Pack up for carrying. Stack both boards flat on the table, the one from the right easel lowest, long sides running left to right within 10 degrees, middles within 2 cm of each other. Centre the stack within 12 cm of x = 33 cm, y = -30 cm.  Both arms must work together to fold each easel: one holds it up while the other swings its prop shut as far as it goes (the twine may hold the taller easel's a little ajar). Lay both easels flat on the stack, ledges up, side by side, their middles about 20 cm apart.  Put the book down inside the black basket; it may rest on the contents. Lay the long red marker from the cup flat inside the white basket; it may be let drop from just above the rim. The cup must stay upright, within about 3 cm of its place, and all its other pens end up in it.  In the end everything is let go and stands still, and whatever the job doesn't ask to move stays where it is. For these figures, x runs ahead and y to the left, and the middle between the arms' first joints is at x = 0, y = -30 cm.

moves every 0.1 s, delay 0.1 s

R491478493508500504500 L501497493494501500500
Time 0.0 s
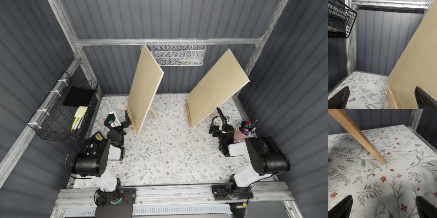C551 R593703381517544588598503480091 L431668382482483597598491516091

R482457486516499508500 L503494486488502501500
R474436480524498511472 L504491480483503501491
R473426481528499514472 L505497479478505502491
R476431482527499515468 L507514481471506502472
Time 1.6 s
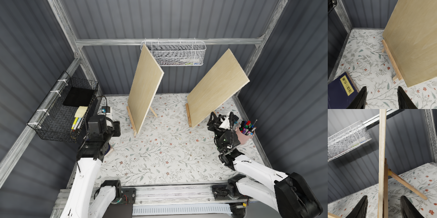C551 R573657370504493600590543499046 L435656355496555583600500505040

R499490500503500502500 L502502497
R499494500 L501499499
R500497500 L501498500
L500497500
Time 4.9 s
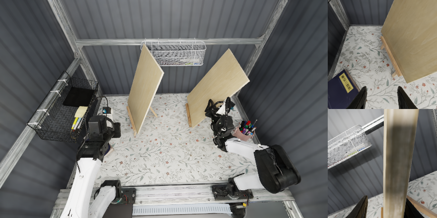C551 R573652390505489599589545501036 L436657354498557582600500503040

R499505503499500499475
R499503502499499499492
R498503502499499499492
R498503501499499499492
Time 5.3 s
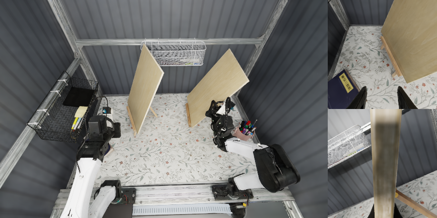C551 R573653390505489599589545500008 L436657354498557582600500503040

R497503501
R498503501
R499503501
R499503501
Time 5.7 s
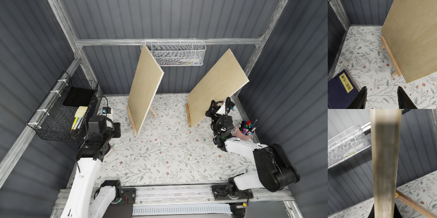C551 R573653391505489599589545500008 L436657354498557582600500503040

R499502500
R498503500
R499503500
R499503500
R499502500
R499502500
R499502500
R499502500
R499502500
R499494497503500500492
R499487494507500500492
R501479491508500499492
R503473488510500498492
R502464484510500499492
R501456481511500499492
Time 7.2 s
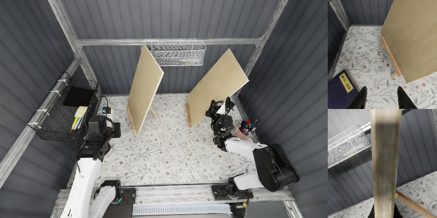C551 R573653390505489599590544500008 L436657354498557582600500503040

R500450479513500501492
R499443478515500503492
R500445481516500504492
R501447484517500505492
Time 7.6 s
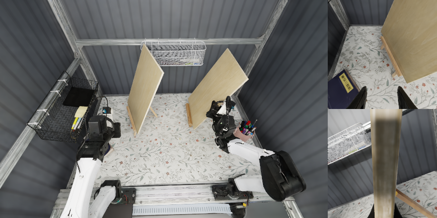C551 R573651387504492600592540500008 L436657354498557582600500503040

R502449488518501506492
R502450489518501506492
R502449489518501506492
R503449489518501506492
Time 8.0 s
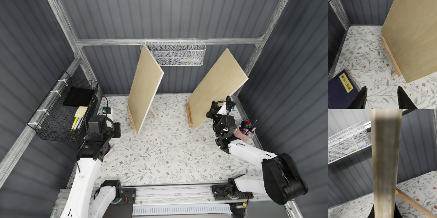C551 R573650387503493600592540500008 L436657354498557582600500503040

R503450489518501506492
R504452490518501507492
R504453492518501507492
R505454493518501508492
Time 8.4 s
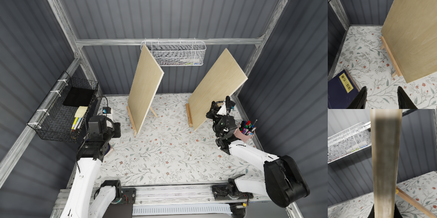C551 R572650386503494600592538500008 L436657354498557582600500503040

R505455493518501508492
R505456493518501508492
R505458493518501507493
R504462493516501507492
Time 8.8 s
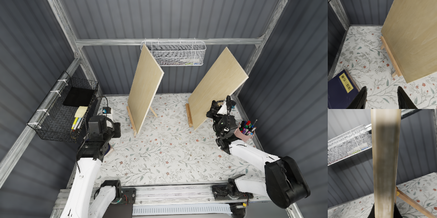C551 R572648386503492600592539500008 L436657354498557582600500503040

R504466494515500506492
R503470494514500506492
R503475495512500505492
R502479496510500504492
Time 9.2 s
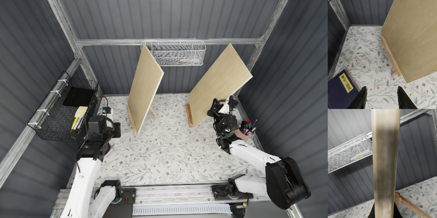C551 R573643385504487599591541502008 L436657354498557582600500503040

R502481496509500503492
R502482496509500503492
R502482496509500503492
R502482496509500503492
R502482496509500503492
R502482496509500503492
R502482496509500503492
R501482496509500503492
R501482496509500503492
R501482496509500503492
R498477487507500501492
R494473479506499499492
R489467467505498496492
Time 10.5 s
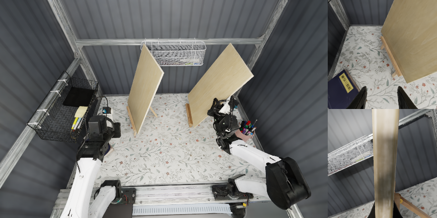C551 R573642384504486599591542502008 L436657354498557582600500503040

R486465459504497493492
R488470462502498492492
R489478464499499490492
R489486466496499488492
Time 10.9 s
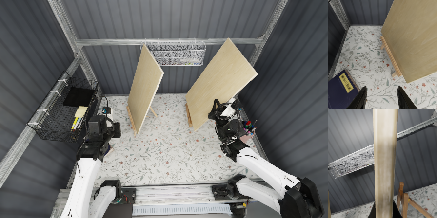C551 R568631372498481598592539509008 L436657354498557582600500503040

R488488465494499486492
R491492475495499488492
R492491474495498487492
R491491472494497485492
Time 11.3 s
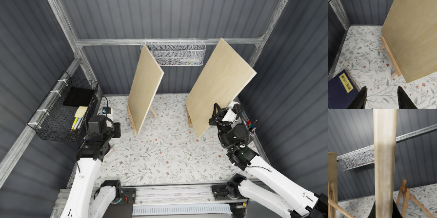C551 R564627361492485599595530512008 L436657354498557582600500503040

R489490466494496484492
R486490462494493481492
R486493462493492478492
R493500475494496481492
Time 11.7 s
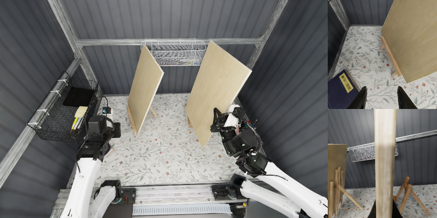C551 R559622349481490598596519520008 L436657354498557582600500503040

R494508480493497478492
R493516481493496475492
R491521480492496470492
R489522478493494469492
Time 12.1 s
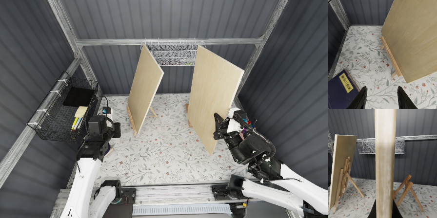C551 R556620340472498596596505528008 L436657354498557582600500503040

R490527483493496468492
R492533487494498466492
R493540491495501464492
R494544493496502463492
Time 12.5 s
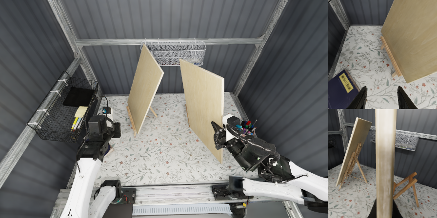C551 R552622332461509592591487540008 L436657354498557582600500503040

R492550494497502462492
R493551494498502461492
R495551495499503462492
R498551496501505462492
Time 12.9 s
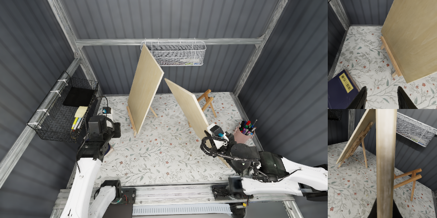C551 R545634328458524587580465548008 L436657354498557582600500503040

R500552498503506462492
R503552499506506462492
R505551500509507462492
R507550501511507463492
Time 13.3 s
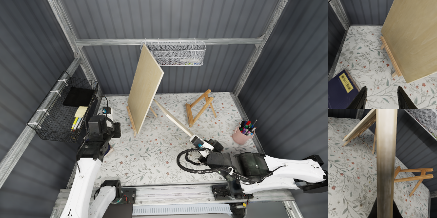C551 R537646324460538583566449555008 L436657354498557582600500503040

R507558501512507460492
R509565501512505458492
R514561501510505461492
R514561501510504463492
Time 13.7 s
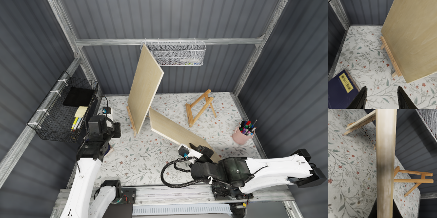C551 R530656322467540585553433552008 L436657354498557582600500503040

R512560499510504466492
R511559499511504468492
R509559499512504469492
R508556500514504472492
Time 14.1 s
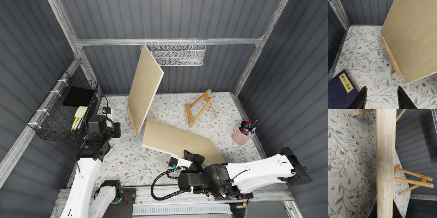C551 R525669319474543587534420550008 L436657354498557582600500503040

R508551501515504476492
R509546502516504479492
R511538503516504483492
R513531504516504486492
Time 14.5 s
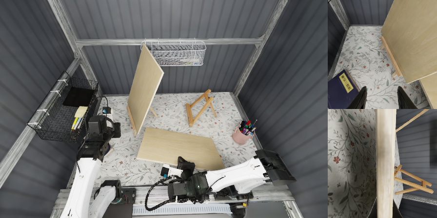C551 R520683317480542589516412545008 L436657354498557582600500503040

R514525504516503488492
R516520505516503490492
R517516505515503491492
R518513505515503492492
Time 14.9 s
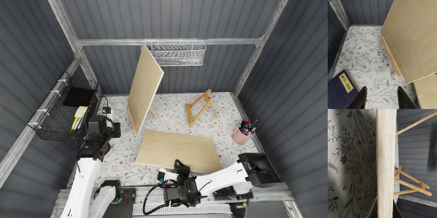C551 R517690317483539591509409540008 L436657354498557582600500503040

R519511505514503492492
R519510505514503492492
R519510505515503492492
R518510505515502492492
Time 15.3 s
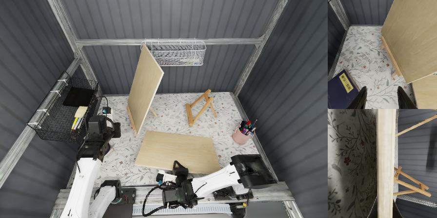C551 R516694316484537592506408538008 L436657354498557582600500503040

R519507505514502493492
R520503506513502494492
R521501506512502494492
R521502506512502494492
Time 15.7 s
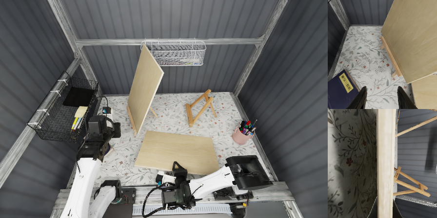C551 R516695316484535592505407536008 L436657354498557582600500503040

R521502506512502494492
R521502506512502494492
R520501505511502493492
R518498506510503494492
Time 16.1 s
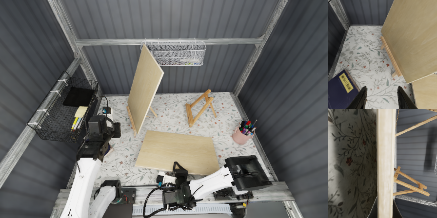C551 R517697316484533593505406534008 L436657354498557582600500503040

R515494506509502495492
R512493505508501495492
R510493504506500494492
R506493503505500493492
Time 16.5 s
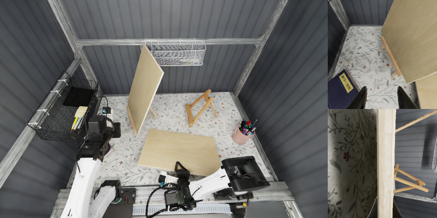C551 R520698317486529595507405530008 L436657354498557582600500503040

R505493502505500493492
R504493502504499493492
R502493502504499493492
R500493502504499493492
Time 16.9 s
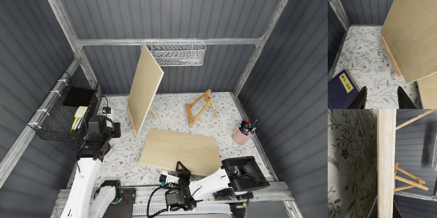C551 R521698317487529595508405530008 L436657354498557582600500503040

R500493502504499493492
R500494501504499494492
R501495502504499494492
R502496502504499494492
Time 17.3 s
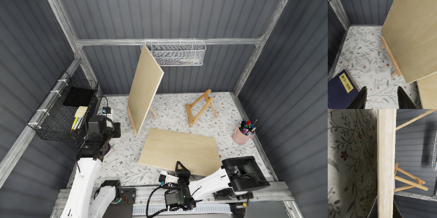C551 R520697317487529595508405530008 L436657354498557582600500503040

R502496502504499495492
R502497502503499496492
R501496501503499498492
R501497501503500499492
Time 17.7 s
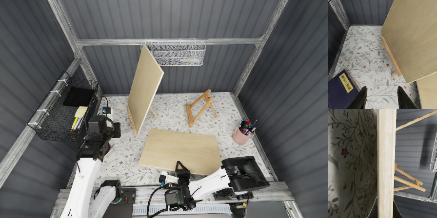C551 R520697317487529595503404529008 L436657354498557582600500503040

R501496501
R501496501503500501492
R500496501503500502492
R499496501503500503492
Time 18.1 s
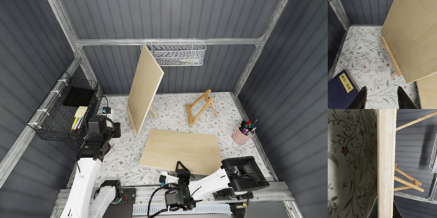C551 R521697317488529595501404529008 L436657354498557582600500503040

R499496501503500502492
R500496501503500502492
R500496501503500502492
R500496501503500501492
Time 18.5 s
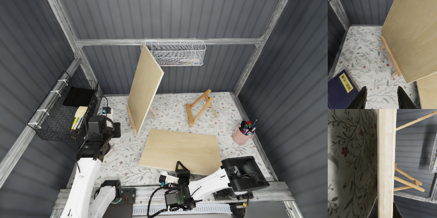C551 R521697317487529595502404529008 L436657354498557582600500503040

R499502501505498501492
R499507501507496501492
R498511501509494500492
R495508500510494500492
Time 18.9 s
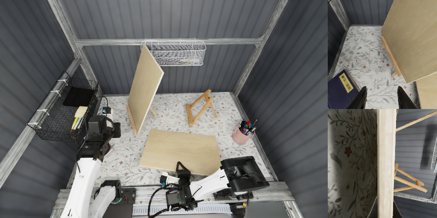C551 R522700317485528595503404528008 L436657354498557582600500503040

R491505499509495501492
R490500498507496501492
R491500498506496501492
R493500498506496500492
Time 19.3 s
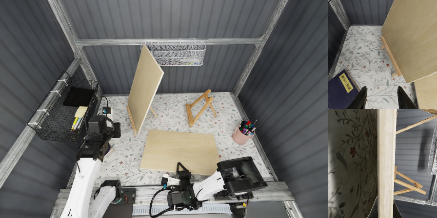C551 R521703318481523596502403523008 L436657354498557582600500503040

R494502498507496500492
R493502498507496500492
R493500498506497501492
R492497497504498502492
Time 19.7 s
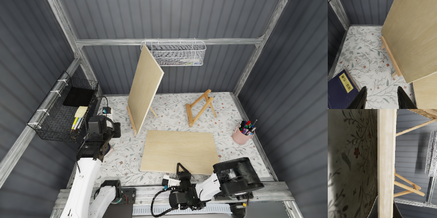C551 R521706318478518596500402519008 L436657354498557582600500503040

R492494497502499502492
R494494497502499502492
R494494497502499503492
R494494497502499503492
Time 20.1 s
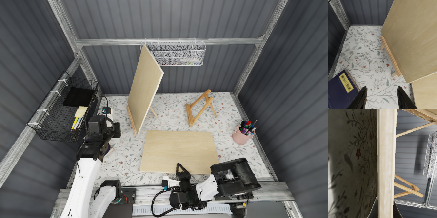C551 R521706318477517596498402517008 L436657354498557582600500503040

R496495498501500503492
R498495500501501504492
R500496501501502504492
R500496501501502504492
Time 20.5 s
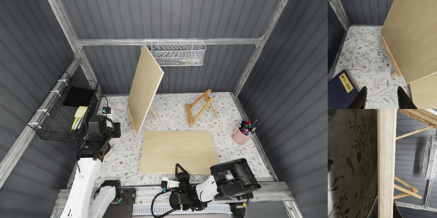C551 R519706317475517595498401517008 L436657354498557582600500503040

R500496501501502503492
R501496501501502503492
R501496501
R501496501
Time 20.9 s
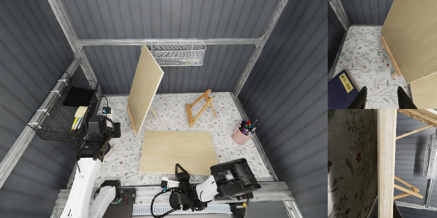C551 R519706317475517595500402518008 L436657354498557582600500503040

R501496501
R501496501
R501497501
R501497501
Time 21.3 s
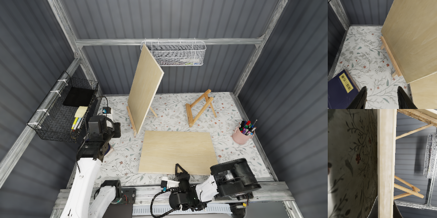C551 R519706317475517595501402518008 L436657354498557582600500503040

R502497501
R502494502502501500514
R502492502502501500510
R502495502493501500520
